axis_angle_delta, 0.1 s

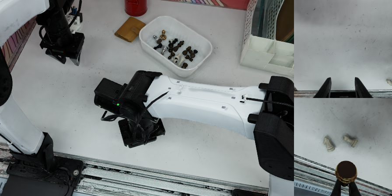R 106 53 75, -1 -1 -100, 46 -89 0, 12. L 289 299 129, -1 0 -100, -2 -100 0, 40. Camera -121 3 717, 48 8 -87, 17 -98 1

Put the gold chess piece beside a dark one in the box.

right position: 3.1 -0.6 0.6; rotation: 0.01 -0.16 0.99 7.0; gripper: 0.0
left position: -0.7 -0.9 -0.1; rotation: 0.00 0.01 1.00 3.1; gripper: 3.7
